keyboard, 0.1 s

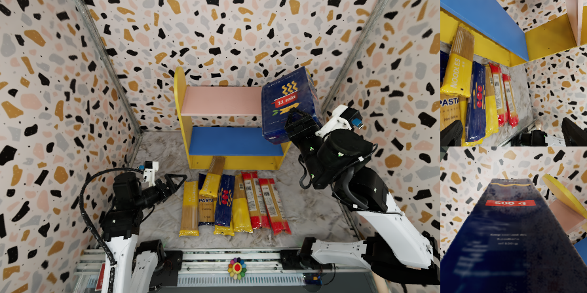R 223 332 387, -2 -1 100, 69 73 2, 65. L -145 594 331, 69 32 65, 50 -86 -10, 94. Camera 880, 1 76 65, 100 -1 0

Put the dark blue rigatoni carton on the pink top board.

R> d5 r1 w9 l4 x35
